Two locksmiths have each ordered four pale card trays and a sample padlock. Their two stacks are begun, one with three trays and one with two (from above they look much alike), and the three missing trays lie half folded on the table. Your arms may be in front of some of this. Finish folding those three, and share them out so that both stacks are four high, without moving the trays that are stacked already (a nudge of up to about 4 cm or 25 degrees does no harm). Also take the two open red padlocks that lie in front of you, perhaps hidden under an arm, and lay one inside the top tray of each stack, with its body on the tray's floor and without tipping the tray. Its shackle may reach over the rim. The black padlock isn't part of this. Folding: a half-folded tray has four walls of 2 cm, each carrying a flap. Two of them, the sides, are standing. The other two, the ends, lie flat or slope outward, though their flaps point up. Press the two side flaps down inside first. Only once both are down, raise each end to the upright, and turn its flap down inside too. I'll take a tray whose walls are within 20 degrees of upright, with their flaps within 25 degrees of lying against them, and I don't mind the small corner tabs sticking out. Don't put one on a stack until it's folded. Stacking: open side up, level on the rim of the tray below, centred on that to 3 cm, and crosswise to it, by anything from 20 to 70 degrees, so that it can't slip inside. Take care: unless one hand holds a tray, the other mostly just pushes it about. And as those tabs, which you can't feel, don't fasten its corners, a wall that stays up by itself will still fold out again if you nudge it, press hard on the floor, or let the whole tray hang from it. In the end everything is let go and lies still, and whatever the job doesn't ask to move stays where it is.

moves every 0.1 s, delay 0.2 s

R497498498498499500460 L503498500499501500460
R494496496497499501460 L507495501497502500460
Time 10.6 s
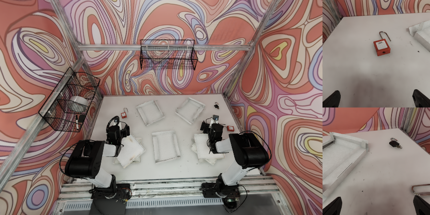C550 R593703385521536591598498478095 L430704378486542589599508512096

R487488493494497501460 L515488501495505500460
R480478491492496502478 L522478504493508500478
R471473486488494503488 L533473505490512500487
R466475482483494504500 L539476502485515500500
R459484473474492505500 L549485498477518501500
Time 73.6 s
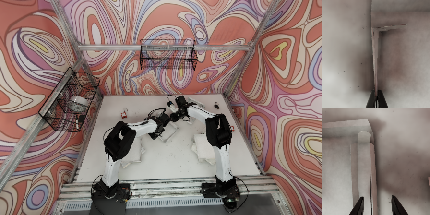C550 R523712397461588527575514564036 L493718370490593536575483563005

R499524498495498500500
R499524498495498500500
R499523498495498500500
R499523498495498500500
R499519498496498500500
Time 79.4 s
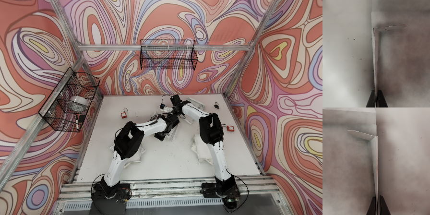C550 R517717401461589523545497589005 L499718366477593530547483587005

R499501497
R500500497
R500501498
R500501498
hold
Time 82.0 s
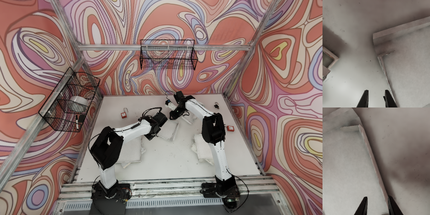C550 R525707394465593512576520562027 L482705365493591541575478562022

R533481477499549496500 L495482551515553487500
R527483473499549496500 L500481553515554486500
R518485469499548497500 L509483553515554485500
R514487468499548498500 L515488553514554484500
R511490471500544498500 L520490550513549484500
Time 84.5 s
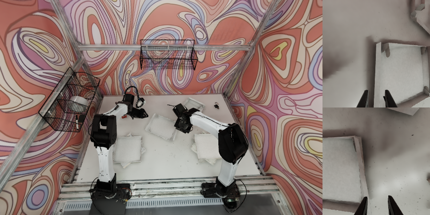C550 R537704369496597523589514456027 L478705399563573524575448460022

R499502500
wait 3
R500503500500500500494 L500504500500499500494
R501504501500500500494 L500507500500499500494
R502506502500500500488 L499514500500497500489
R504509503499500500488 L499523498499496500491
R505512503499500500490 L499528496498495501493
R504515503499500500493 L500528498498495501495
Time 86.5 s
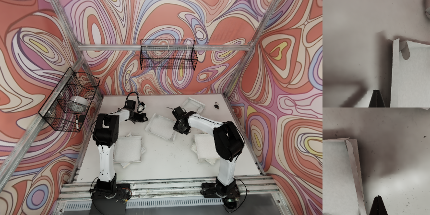C550 R536713371496597524588515456000 L479717399564572528576447462000

R500506500 L502506496498499502500
R500506499 L501506495498499502500
R500506499 L502506495498499502500
R500505499 L501506496
R500503499 L501504497
L499502499
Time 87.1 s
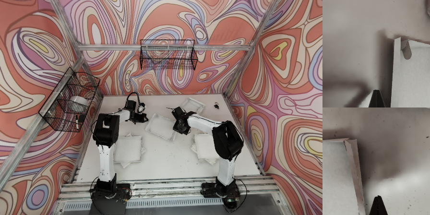C550 R536714371496597523588514456000 L479718398563573527577448464000

L499502499
hold
hold
hold
hold
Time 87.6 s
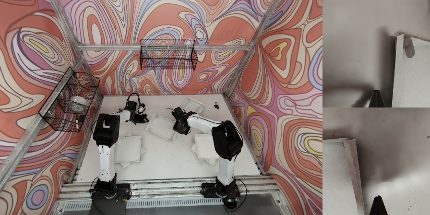C550 R536714371496597523588514456000 L479719398562574527578448464000

R499501500 L501499500
R498501501 L502499500
R496501502 L505498499
R494501503 L507498498
R492499504 L509496497
R489496506 L510494497501500501500
R488493508 L509490497
R488491508 L509486497502499502500
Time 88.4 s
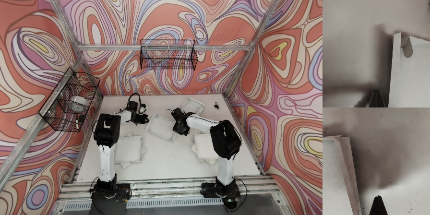C550 R535717370497598521588513455000 L481719397562574526578448465000

R490492507 L508483496502499502500
R490492506 L509480495502500503500
R489493506 L509477495504500505500
R488493506 L509475495505500507500
R487493506 L509474495507500510500
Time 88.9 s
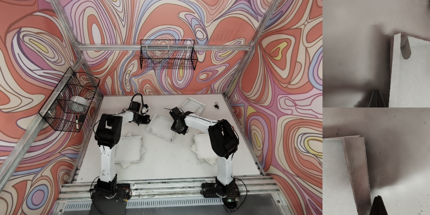C550 R532716373496597522588514455000 L485719396559576527579451464000

R487493506 L508476495508500512500
R489494505 L506481495509499514500
R491494505 L503484496509499516500
R493494504 L501487498509499515500
R493494504 L501488498509499515500
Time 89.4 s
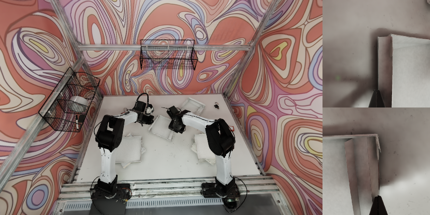C550 R529716374495597522588514455000 L489716394548582532585465460000

R493494504 L501490498508500512500
R492493504 L500490498507500509500
R492494504 L499488498505501506500
R492494504 L500487498504501503500
R493494504 L501484499503502501500
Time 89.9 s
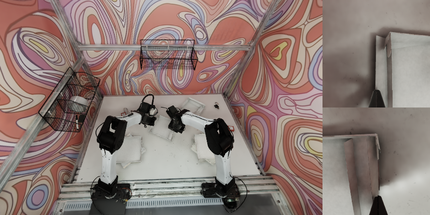C550 R528716374496598521588513455000 L490717394536585538589480460000

R495494505 L500484501503501501500
R497494504 L499483501503501500500
R498495503 L500484502503501500500
R500498501 L501486502503501500500
L500492502
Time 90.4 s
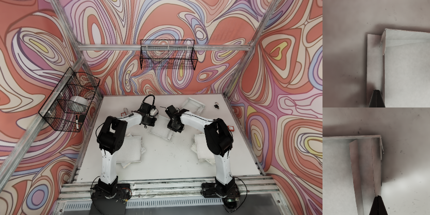C550 R526714375495597523588515456000 L490716393535585538589482459000

R502500500 L500498501
R502500500
R502500500 L501499502
L501499502
L501499502
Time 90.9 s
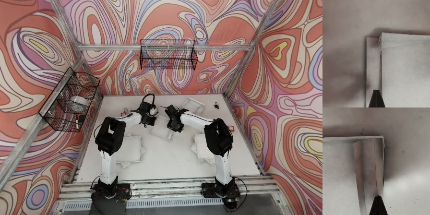C550 R526714376495597523588515456000 L490714393535585539589483458000

L501499502
L501499502
L501500502
hold
hold
L500502500
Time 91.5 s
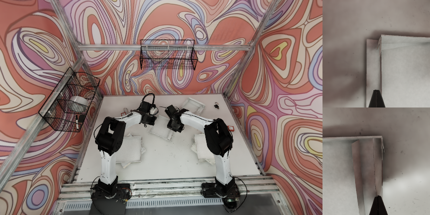C550 R526714375496597523588514456000 L490713393535585540589483458000

L500502500
R500500501500500500524 L501502500500500500518
R501501501500499500524 L502502499500500500518
R501501501500499500514 L503503499500500500513
L504504498
R501503500 L504505499
R501505501 L504506499
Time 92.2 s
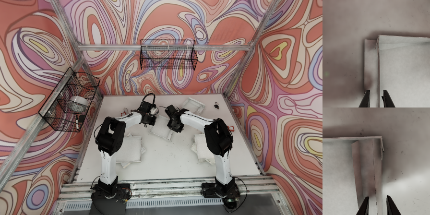C550 R526714376496597523588514456023 L491713393535585539589483457018

R501508501 L503509499
R501511500 L502511500
R501512500 L500513500
R501512499 L499516499
R502511498 L498519498
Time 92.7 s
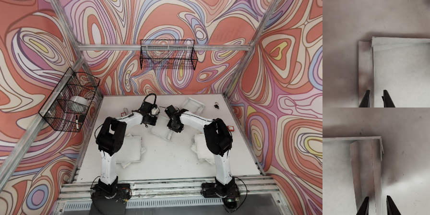C550 R526715376496597523589514456023 L492713393536584540588483456018

R502511498 L498522497497498500500
R502509498 L497523495497498500500
R502508497 L497522494496499500500
R502507497 L497520494496499501500
R502507497 L497518496497499501500
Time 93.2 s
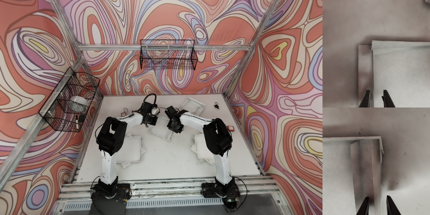C550 R526717376495597524589515456023 L493714394536583542588483456018

R502506497 L497517496497498501500
R502505498 L497517496497498500500
R501503498 L497515495497499500500
L498510496
L499503499
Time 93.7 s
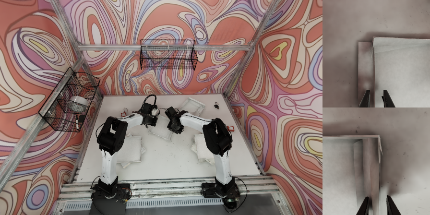C550 R527718375496597523589514457023 L492717393536584540589483457018

hold
hold
hold
R500500500500500500494 L500501499500500500494
R500500500500500500494 L500501499500500500494
R500500500500500500488 L500500499500500500491
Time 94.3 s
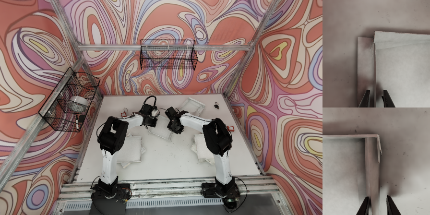C550 R527718375496597523589514457021 L492718393536584540589483457016

R500500500500500500490 L500500500499500500493
R500500500499500500492 L500500500499500500495
R498500501500499501495
R498499500500499501495 L502499499
R498499501 L502499499
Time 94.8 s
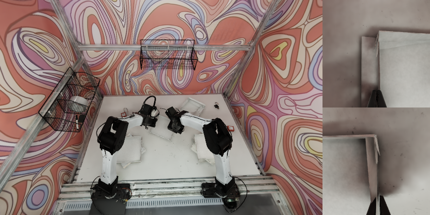C550 R527719375496597523589514457005 L491718393535585541589484458003

R498499501 L502499499
R498499501 L502499499
R498499501500502501504 L502499499
R498499500 L502499498
R498499501 L502500498
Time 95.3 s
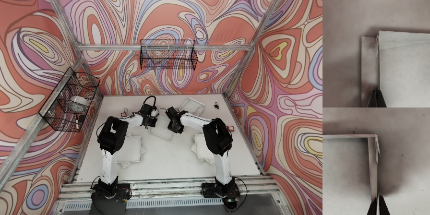C550 R528719375496597523590513458004 L491718393535585541589484458003

L502500498
L502500498
L502500498
L502500498
R499499502 L502500499
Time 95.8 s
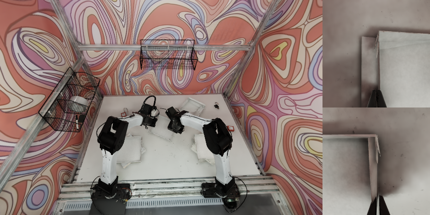C550 R528719375496597522590513458004 L491718393535585540589483458003

R499500502
R499500502
R498500502
R498500502
R499500502 L501501498
R499500502 L501500498
L501499498
R500500501 L501497498
L501494498
R501500501 L501492498
R501500500 L501490498
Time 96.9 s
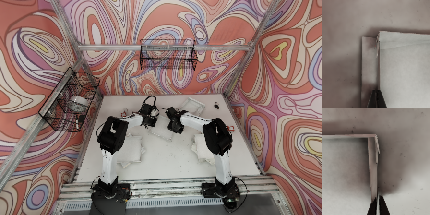C550 R528719375496598522589513457004 L492718393535585540589483458002

L503488497
R501500500 L504487496
L505487495
L506486494
L508487493
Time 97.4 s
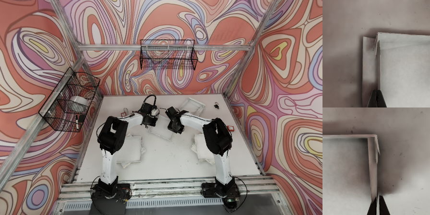C550 R527719375496597522589513456004 L492717393535585539589483457003

L511487492
L512488491
L513490491
L513491490
L511494491
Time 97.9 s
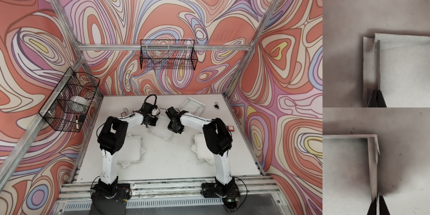C550 R528719375497597522589513456004 L493715393535585540589484457003

L510495492
L507497493
L503499495
R501499498 L497500498
R501499498 L495500498501498502500
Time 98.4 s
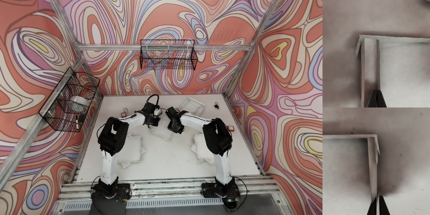C550 R527719375496597523589514456004 L497714391537584539588481456003

R501499498 L496500498501498502500
R500500498 L496500498501498502500
R500500498 L496500498501498502500
R501499498 L496500499
R501499498 L496500499
